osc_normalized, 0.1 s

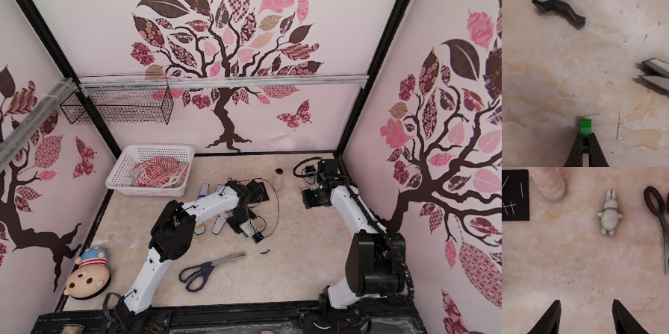R 356 -299 138, 41 8 -91, 19 -98 0, 52. L 290 -38 26, -14 -10 -98, -58 82 0, 8. Camera -128 -49 894, 66 -3 -75, -4 -100 0

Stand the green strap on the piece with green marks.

[0.000, 0.000, 0.000, 0.000, 0.000, 0.000, -0.11, -0.001, 0.003, -0.002, 0.000, 0.000, 0.000, 0.93]
